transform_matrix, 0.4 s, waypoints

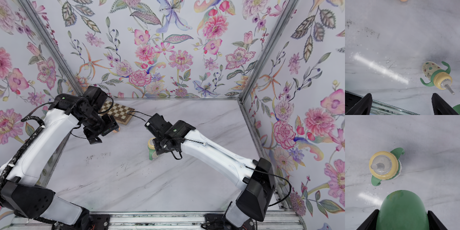R 275 -33 186, 40 14 -91, 34 -94 0, 58. L 299 211 236, 19 -8 -98, 56 -81 18, 76. Camera -62 -63 798, 64 0 -77, 0 -100 0
right matrix: 0.851 0.344 0.396 0.275 0.313 -0.939 0.143 -0.033 0.421 0.002 -0.907 0.186; gripper: 0.058
left matrix: 0.804 0.562 0.194 0.299 0.585 -0.807 -0.083 0.211 0.110 0.181 -0.977 0.236; gripper: 0.076

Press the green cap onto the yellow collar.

right matrix: 0.814 0.458 0.358 0.272 0.420 -0.889 0.181 -0.015 0.401 0.003 -0.916 0.195; gripper: 0.047
left matrix: 0.804 0.562 0.196 0.299 0.585 -0.807 -0.083 0.211 0.111 0.181 -0.977 0.235
